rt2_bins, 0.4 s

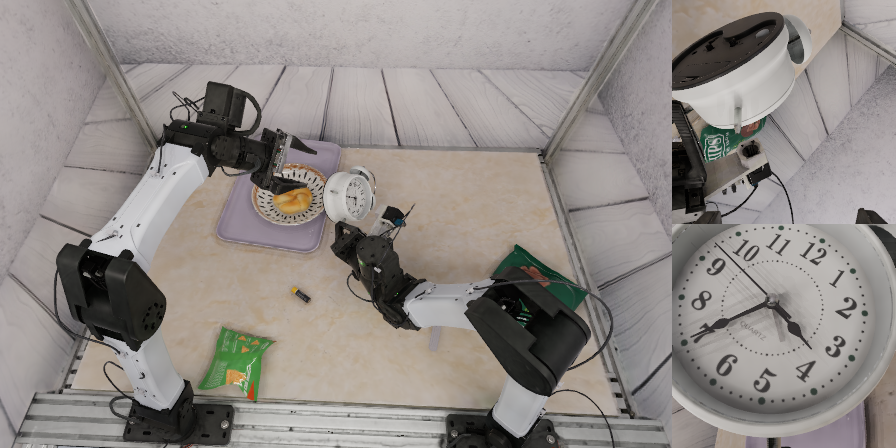R 376 9 146, 86 44 -25, 4 -55 -83, 6. L 416 81 290, 26 -79 -56, 65 -28 71, 59. Camera -96 -1 867, 55 3 -83, 4 -100 0

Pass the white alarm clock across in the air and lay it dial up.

0 124 113 119 74 132 144 255 128 155 120 169 93 112 82
